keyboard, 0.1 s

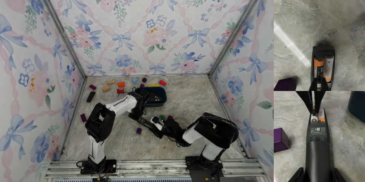R 86 863 349, -72 51 48, 55 0 83, 39. L -16 831 405, 2 100 4, 53 -5 85, 7. Camera 882, -2 80 61, 100 2 0

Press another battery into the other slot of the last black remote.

R> x39 L> f1 x1
